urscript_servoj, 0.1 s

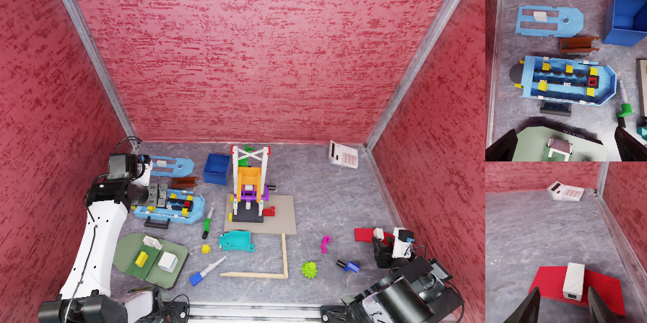R joints -64 74 9 23 -59 -35, 226 -443 76, 93 4 -36, 2 -100 -4, 48. L joints 8 69 69 -57 4 6, 298 334 229, 53 0 -85, 1 -100 0, 97. Camera -122 37 898, 65 1 -76, 2 -100 1
servoj([-1.1126, 1.2882, 0.1508, 0.4060, -1.0280, -0.6083]) # right
rq_move(129) # right
servoj([0.1333, 1.2099, 1.1958, -1.0036, 0.0693, 0.1120]) # left
rq_move(0) # left

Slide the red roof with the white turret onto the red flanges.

servoj([-1.1274, 1.2802, 0.1720, 0.4068, -1.0331, -0.6106]) # right
rq_move(128) # right
